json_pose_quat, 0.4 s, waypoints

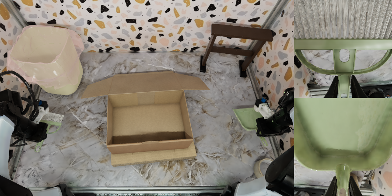R 244 -463 103, -4 1 -100, 10 -99 -1, 18. L 227 411 133, 6 2 -100, -15 -99 -3, 18. Camera -4 -1 850, 48 0 -87, 0 -100 0
{"right": {"position": [0.244, -0.463, 0.103], "rotation": [0.006, -0.998, -0.052, 0.017], "gripper": 0.018}, "left": {"position": [0.227, 0.411, 0.133], "rotation": [0.011, -0.996, 0.078, -0.031], "gripper": 0.018}}

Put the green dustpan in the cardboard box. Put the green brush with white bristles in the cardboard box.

{"right": {"position": [0.270, -0.375, 0.186], "rotation": [-0.029, -0.967, -0.245, -0.067], "gripper": 0.000}, "left": {"position": [0.253, 0.265, 0.215], "rotation": [0.016, -0.958, 0.261, -0.120], "gripper": 0.000}}
